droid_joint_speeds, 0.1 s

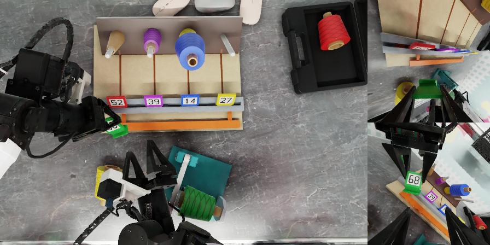R joints 70 106 50 30 52 -17, 272 67 133, 93 27 -25, 37 -72 59, 64. L joints -14 104 83 -62 29 -28, 334 143 124, 1 -49 -87, 25 -84 47, 43. Camera 278 -4 719, 10 -3 -99, 0 -100 3

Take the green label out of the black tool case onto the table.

[0.00, 0.01, 0.00, 0.01, 0.00, 0.00, 0.30, 0.17, -0.43, -0.80, 0.56, -1.00, 0.71, 1.00]
